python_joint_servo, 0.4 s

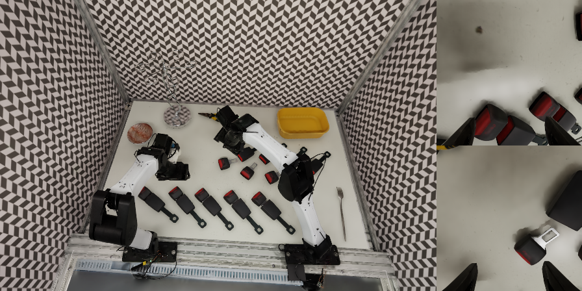R joints 38 131 125 -64 1 70, 414 18 112, 26 19 -95, -50 -82 -29, 72. L joints -9 85 57 -50 16 -6, 279 212 83, 13 -30 -95, -10 -95 28, 72. Camera -117 49 971, 53 0 -85, 1 -100 0
right.servo_j([0.669, 2.295, 2.179, -1.120, 0.016, 1.224])
right.gripper.move(0.072)
left.servo_j([-0.165, 1.491, 0.995, -0.875, 0.281, -0.105])
left.gripper.move(0.072)

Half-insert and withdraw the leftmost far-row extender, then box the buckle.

right.servo_j([0.557, 2.397, 2.314, -1.406, -0.103, 1.309])
left.servo_j([-0.236, 1.538, 0.982, -0.657, 0.338, 0.031])
